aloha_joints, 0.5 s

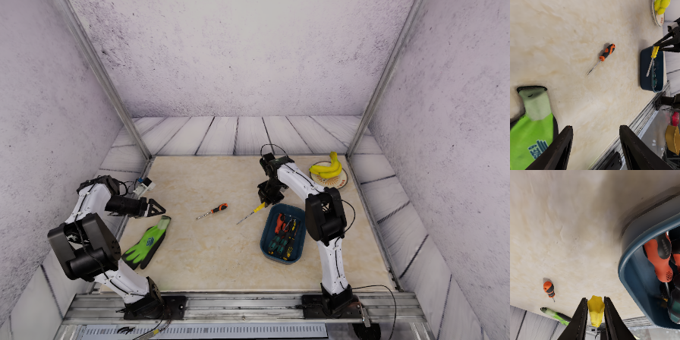R joints 26 122 105 -70 -15 77, 372 -86 96, -4 26 -96, -78 -61 -13, 17. L joints 27 98 77 -77 42 40, 299 334 158, 22 -64 -74, -25 -77 59, 51. Camera -131 -44 889, 66 0 -75, 0 -100 -1
[0.470, 1.702, 1.343, -1.351, 0.726, 0.704, 0.59, 0.448, 2.137, 1.840, -1.219, -0.267, 1.336, 0.19]

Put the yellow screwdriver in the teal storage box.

[0.470, 1.702, 1.343, -1.351, 0.726, 0.704, 0.59, 0.275, 1.977, 1.714, -1.363, -0.339, 0.971, 0.00]
